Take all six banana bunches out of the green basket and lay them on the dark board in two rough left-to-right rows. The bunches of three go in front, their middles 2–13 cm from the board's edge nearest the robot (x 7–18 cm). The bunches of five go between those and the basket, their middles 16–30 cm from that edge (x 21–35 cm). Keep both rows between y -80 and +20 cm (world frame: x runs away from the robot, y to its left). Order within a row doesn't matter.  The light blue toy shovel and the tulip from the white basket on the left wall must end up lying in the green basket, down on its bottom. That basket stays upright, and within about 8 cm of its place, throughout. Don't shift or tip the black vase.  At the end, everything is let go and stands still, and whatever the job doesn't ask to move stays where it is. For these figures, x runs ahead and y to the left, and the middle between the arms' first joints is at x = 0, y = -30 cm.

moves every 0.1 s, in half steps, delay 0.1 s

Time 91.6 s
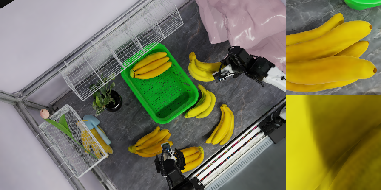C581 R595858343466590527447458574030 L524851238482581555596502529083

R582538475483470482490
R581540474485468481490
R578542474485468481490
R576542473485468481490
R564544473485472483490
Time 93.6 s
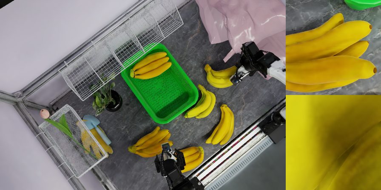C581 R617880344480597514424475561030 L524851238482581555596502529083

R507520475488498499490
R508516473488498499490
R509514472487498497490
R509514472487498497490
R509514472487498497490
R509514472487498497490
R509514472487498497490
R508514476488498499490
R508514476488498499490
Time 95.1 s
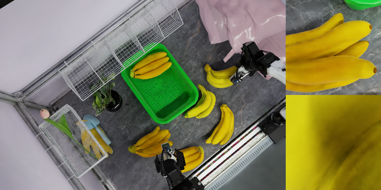C581 R617881344478597513425475561036 L524851238482581555596502529083

R510512477491498495538
R503500490497498498509
R500496497
R500496500
R500496503
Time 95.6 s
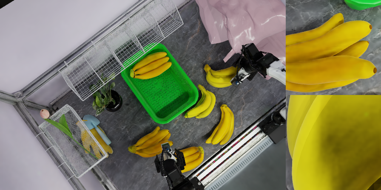C581 R618883341480598509424479562074 L524851238482581555596502529083

R500496503
R504472501
R508448499
R499408494499506504500
R485374493501514511500
R457376487498526519500
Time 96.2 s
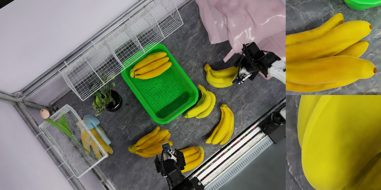C581 R618874341480598508425479563074 L524851238482581555596502529083

R438398475490536523500
R427422467483544525500
R424430471482548527500
R419428478482552529500
R412426483483554532500
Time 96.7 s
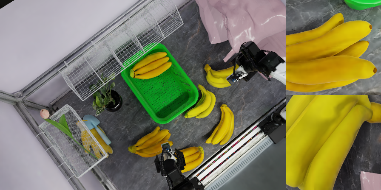C581 R604857336468594508442473577074 L524851238482581555596502529083

R410428486483556532500
R409430488483556532500
R409430490483556532500
R409428493482558534500
R408430498485558536500
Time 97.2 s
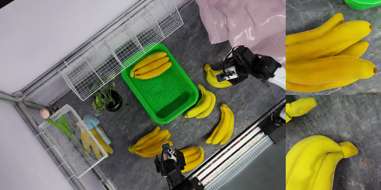C581 R588845330456589509470476592074 L524851238482581555596502529083

R409432503487558536500
R411438507489558537500
R409440513491558538500
R411444517492560539500
R410446519494560541500
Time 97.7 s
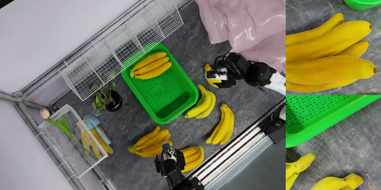C581 R574838325446583514501484599074 L524851238482581555596502529083

R411452520495560542500
R413454524497560543500
R416458526497560546500
R418462528497562546500
R422470529497562546500
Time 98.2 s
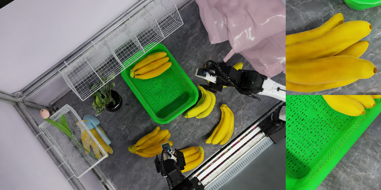C581 R561836322439575526531492595074 L524851238482581555596502529083

R426482527497562546500
R432492529497562546500
R434494530497562546500
R436492531498562549500
R438492531498562549500
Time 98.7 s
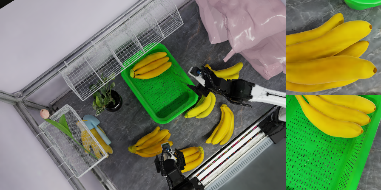C581 R551840321438567541558504581074 L524851238482581555596502529083

R444498530499562550500
R447500530499562550500
R450506529499562550500
R452508529499564550500
R457510530499564550500
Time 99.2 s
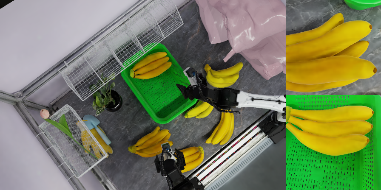C581 R542849321443559557578518560074 L524851238482581555596502529083

R458508528501564551500
R457502530501562554500
R457498530502562557500
R461502528502562557500
R464510527503562555500
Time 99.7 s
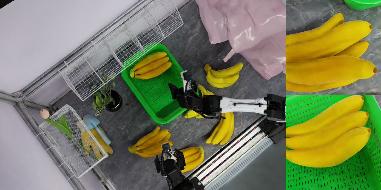C581 R535860322454552572588533533074 L524851238482581555596502529083

R469516524504560551500
R474520523503558548500
R488504521505544536500
R495500519506540532500
R497498520506536528500
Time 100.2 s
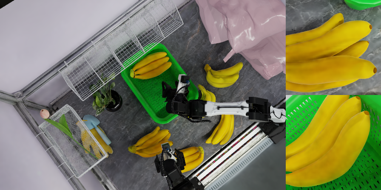C581 R530869323465547581586549509074 L524851238482581555596502529083

R494492518506530525500
R496500515507526520500
R500504513507526518500
R497496513508522516500
R499496512509520515500
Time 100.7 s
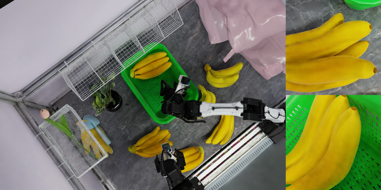C581 R528872324470546584582557498074 L524851238482581555596502529083

R499498512510520513500
R499492512510516513500
R497496510510516513500
R499498512509518512500
R496502512509520512500
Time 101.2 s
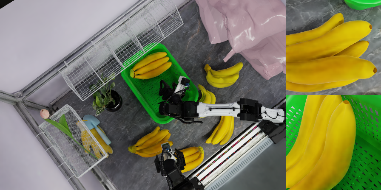C581 R528874324473545585580560493074 L524851238482581555596502529083

R496504512509520512500
R501500511510516510500
R506492512511512509500
R504486511512510507500
R504486511512510507500
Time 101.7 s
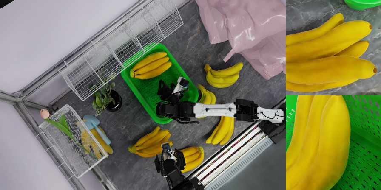C581 R527876324476546586578562489074 L524851238482581555596502529083

R504486511512510507500
R503486510511508506500
R501488508509508505500
R499492507508506503500
R498494503505504504500
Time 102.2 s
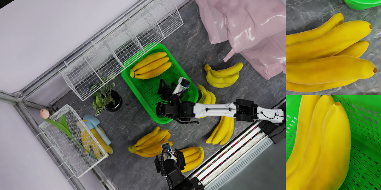C581 R527875325478542588576564489074 L524851238482581555596502529083

hold
R497496500
hold
hold
hold
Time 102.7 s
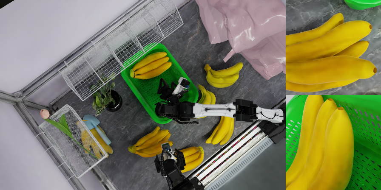C581 R527874325479540589576564489074 L524851238482581555596502529083

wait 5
R495510519500498500493
R489518537499498502493
R487528553
R485540565
R487540563
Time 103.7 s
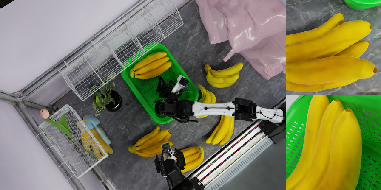C581 R525876330479539590575566489069 L524851238482581555596502529083

R484534553
R481518538499494502500
R480508533499494504500
R480504525499494504500
R483506525498494503500
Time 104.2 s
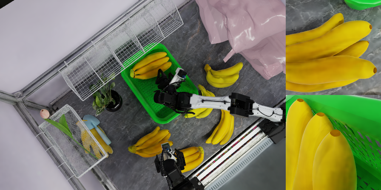C581 R524881339480539590576564489069 L524851238482581555596502529083

R484508521498496503500
R489508524
R489508524
R490508523
R490508520
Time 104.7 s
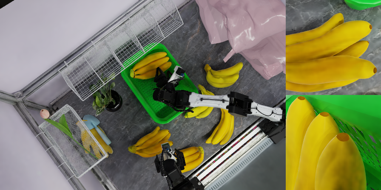C581 R523883342479539590576565490069 L524851238482581555596502529083

R490508520
R492506517
R493504512
R493502509
R494502508
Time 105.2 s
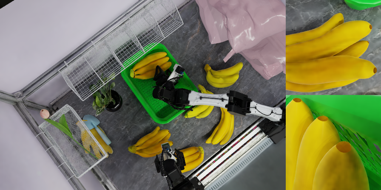C581 R523883344479539590576565490069 L524851238482581555596502529083

R494502508
R495502506
R495502506
R498502503
hold
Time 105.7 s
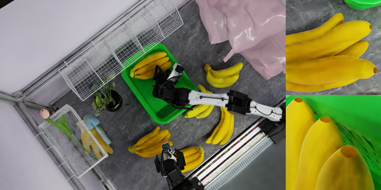C581 R522883345478540589575565490069 L524851238482581555596502529083

hold
hold
hold
hold
R504502498500500500460
R507506498500500500460
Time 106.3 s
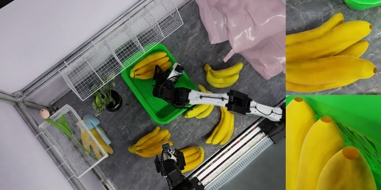C581 R522883345477540589575566490050 L524851238482581555596502529083

R508506499498500499460
R508502499500500497466
R510478497498500496468
R510452497500500497468
R522412482506500502468
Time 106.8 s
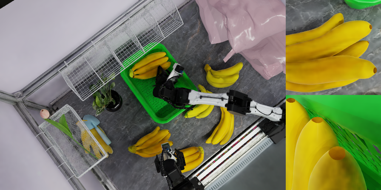C581 R521884345477539589574567490033 L524851238482581555596502529083

R534372466514500508490
R549342449524500518490
R529350459523502526490
R525336451529504538490
R521354460529506538490
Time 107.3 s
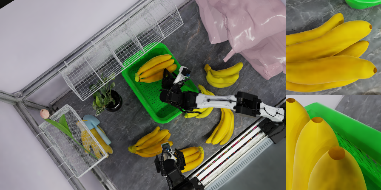C581 R528871338473533591574568497033 L524851238482581555596502529083

R534372463527508531490
R522390479521508529490
R515406491513508525490
R511422499510508520490
R513432500508506516490
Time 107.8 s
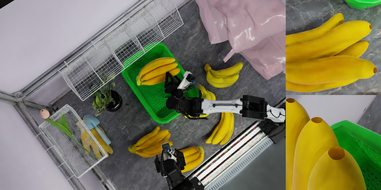C581 R530863333472522593568573503033 L524851238482581555596502529083

R513436500506506515490
R514438498505506514490
R511442499505504514490
R507456498501504511490
R502480497
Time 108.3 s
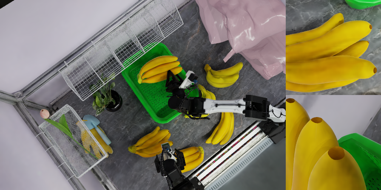C581 R532855334473518595563577504033 L524851238482581555596502529083

R498504496
R495512496
R497512498
R497510500
R497510500
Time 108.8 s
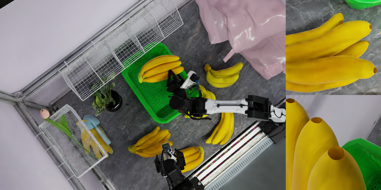C581 R532854333473518595563578503033 L524851238482581555596502529083

R494508501
R494508501
R496508499
R497512500
R497514500
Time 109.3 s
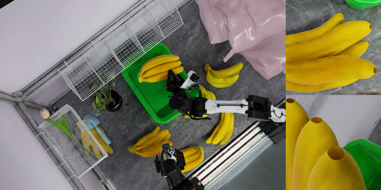C581 R532853333473518595562578503033 L524851238482581555596502529083

R497514500
R497514500
R498510499
R500506500
hold
hold
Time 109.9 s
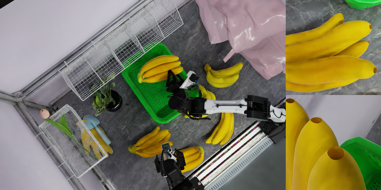C581 R532855333474518595563577503033 L524851238482581555596502529083

R520498490496492502490 L500516490494502508463
R542496482490486503490 L502534478491504515463
R568488474484478505490 L490554464490504525481
R574454469481474515490 L477564457492504534500
R574432469482472524490 L451552462502500537500
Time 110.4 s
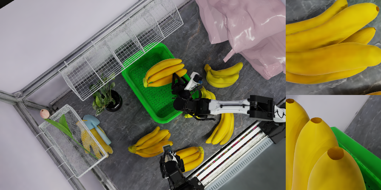C581 R542862330468528591570572503033 L525859232477582552596510527047

R572436469482472524490 L429538471511494539500
R572454472483470519490 L411512484524490534500
R572472475483468512490 L409498500531494529500
R574476479485466509490 L411480514540498523500
R576474480487464507490 L413468524546500523500
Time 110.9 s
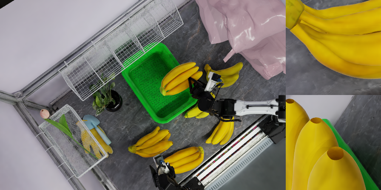C581 R558858324451536579565576506033 L508866223455572553587522544047

R578472484487464507490 L417462532548502519500
R576474483488464506490 L419458533549502518500
R575480482489462504490 L416456534551500516500
R576488480490460500490 L412456533552496515500
R580498478491458495490 L409460536550494514500
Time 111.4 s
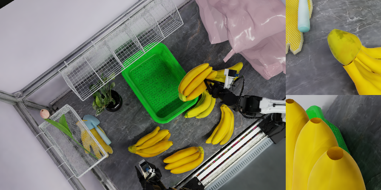C581 R576855322436542565562578511033 L491864225447555565582513555047

R580502476492456494490 L409464536547492514500
R579506473493454492490 L408468537541492512500
R582512470495452491490 L408474537537492511500
R581516467493452489490 L411478540531494512500
R581520464493452489490 L412480546527494511500
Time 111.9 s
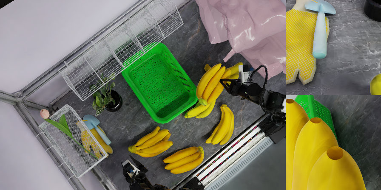C581 R594855322426547548561576520033 L475870230445546570577498563047

R579524457493450489490 L415482551520498510500
R578528454491448488490 L420490554513500510500
R578534449490448490490 L432502549507500508500
R576536445492446491490 L443512544502500504500
R572538439491446493490 L456514537499500502500
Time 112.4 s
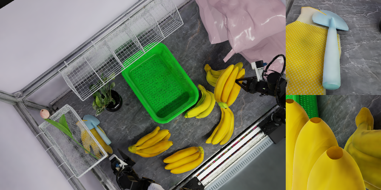C581 R612858322423555533563573527033 L462875238445543571577493563047

R570540435491444495490 L464514533497500500500
R564542433494446498490 L472512526497500500500
R557538436496448502490 L477516523498502499500
R546538437499452504490 L483516519
R540538442502458507490 L485514519498502499500
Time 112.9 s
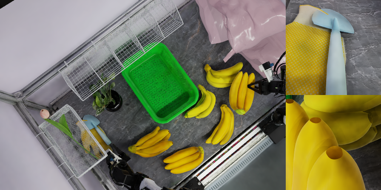C581 R629870317424564513564570532033 L457879242446546571577493563047

R529538449505464509490 L487512520497502500500
R521540456506470512490 L487508520497502500500
R506526459505476514490 L489508514
R498520466503482512490 L493512512497502498500
R495518474503486512490 L493516512
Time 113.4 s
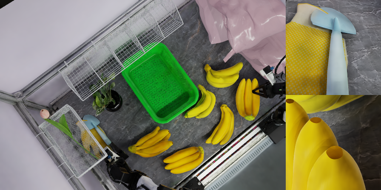C581 R636880313425566502561568542033 L456880244447547570577493563047

R494512478500492513490 L495516514
R495514481500496513490 L497512510
R493512487503498512490 L498508509
R491508485500498513490 L498504509
R490506487499500512490 L498504509
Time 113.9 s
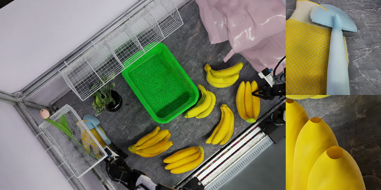C581 R637885312425566499559568544033 L455882245447548570578493563047

R489504489499500512490 L498504509
R490502487499500512490 L498504506
R489504484496500512490 L499504502
R489506484496500512490
R489508484496502512490
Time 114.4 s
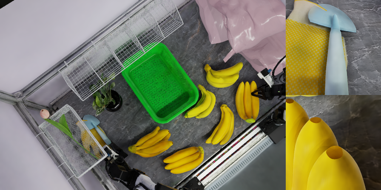C581 R636887312424565500558568545033 L455882246448548570578493562047

R491512485497502510490
R491510485498500509490
R495508486498500506490
R497506485
R498506486
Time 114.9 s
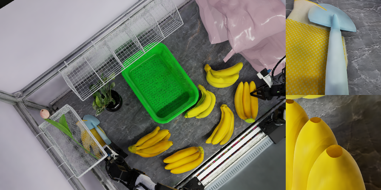C581 R636887312422563500556570544033 L455882246448548570578493562047

R497506485
R497506485
R498506486
R501504488
R502504491
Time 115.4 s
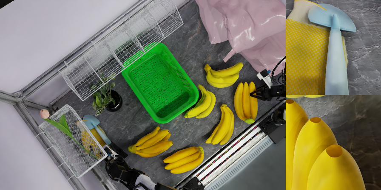C581 R635888311421561500555571544033 L455882246448548570578493562047

R502504494
R502504494
R502502494
R502502494
R502502494
R501502496
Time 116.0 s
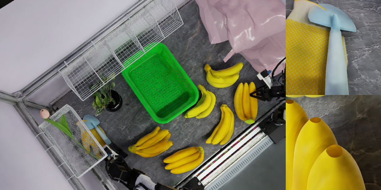C581 R635888311420561501555571544033 L455882246448548570578493562047

R501502496
R501502496
R501502496
R501502496
R502502497
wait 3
